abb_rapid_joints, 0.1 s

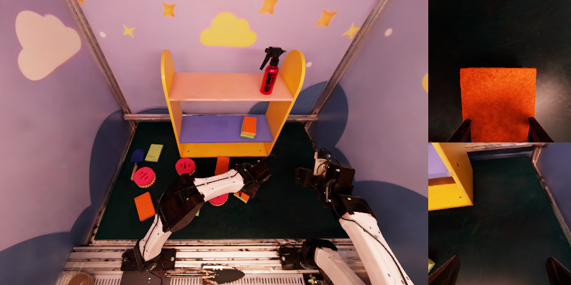R joints -7 50 37 -26 0 1, 288 -347 176, 78 -12 -62, -15 -99 0, 96. L joints -58 124 95 -40 -9 -22, 281 -104 46, 31 -22 -92, -57 -82 0, 55. Camera -54 62 799, 63 -1 -78, -1 -100 1
T_ROB_R: MoveAbsJ [-6.9,49.9,37.5,-25.8,0.3,0.5], vmax, fine, tool0;
T_ROB_R: g_MoveTo 96.2;
T_ROB_L: MoveAbsJ [-58.0,124.1,95.0,-39.6,-8.9,-22.3], vmax, fine, tool0;
T_ROB_L: g_MoveTo 55.1;

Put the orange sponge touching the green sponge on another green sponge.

T_ROB_R: g_MoveTo 96.6;
T_ROB_L: MoveAbsJ [-58.0,123.9,94.7,-39.6,-8.8,-22.3], vmax, fine, tool0;
T_ROB_L: g_MoveTo 93.2;
